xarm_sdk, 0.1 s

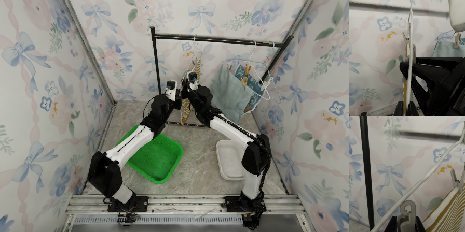R 513 13 410, 93 35 12, 34 -94 7, 17. L 444 52 399, 91 -41 3, -41 -91 1, 4. Camera -119 76 893, 63 -1 -78, 0 -100 1
right.set_servo_cartesian([512.7, 13.3, 409.8, 30.7, -82.3, 169.6])
right.set_gripper_position(152)
left.set_servo_cartesian([444.0, 52.3, 399.5, 19.5, -88.4, 136.1])
left.set_gripper_position(33)

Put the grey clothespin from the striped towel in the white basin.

right.set_servo_cartesian([513.4, 14.6, 412.3, 26.3, -81.8, 174.5])
right.set_gripper_position(0)
left.set_servo_cartesian([444.0, 52.3, 399.5, 16.2, -88.4, 139.3])
left.set_gripper_position(2)
